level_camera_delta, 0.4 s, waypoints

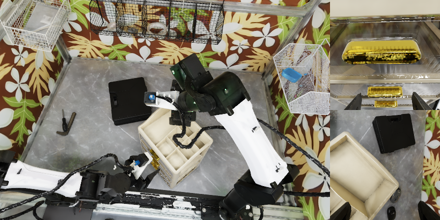R 41 537 341, -33 85 41, 6 -42 91, 83. L -30 748 218, 72 36 59, 63 1 -77, 66. Camera 887, 2 86 52, 100 -3 0

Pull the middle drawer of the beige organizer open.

R500500500500500500501 L504505503500501500501
